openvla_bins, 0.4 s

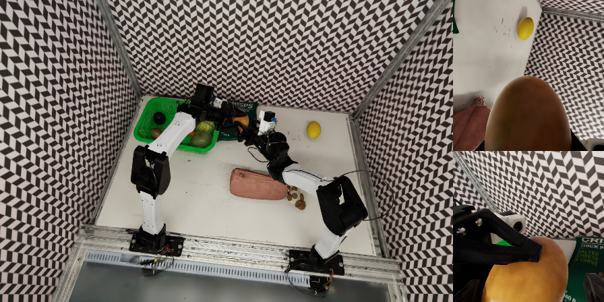R 72 -110 922, -55 -72 42, 74 -19 64, 84. L 52 -122 929, 89 12 45, 41 -66 -63, 49. Camera 978, 2 -51 -86

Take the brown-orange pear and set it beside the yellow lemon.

125 124 130 128 128 128 230 128 128 128 128 128 128 17
